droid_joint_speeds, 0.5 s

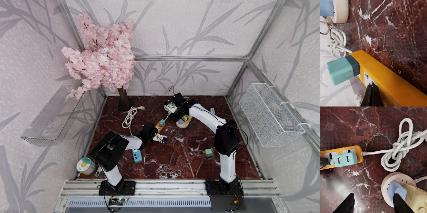R joints 32 118 103 -52 -2 -14, 414 -34 129, 32 25 -91, 72 -70 6, 56. L joints -32 99 37 23 -2 89, 358 88 41, 68 -39 -63, -54 31 -78, 0. Camera -122 64 890, 64 0 -77, 0 -100 0

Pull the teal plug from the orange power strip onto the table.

[0.15, 0.49, 0.68, -0.21, -0.05, -0.05, 0.38, 0.00, 0.00, 0.00, 0.00, 0.00, 0.00, 1.00]
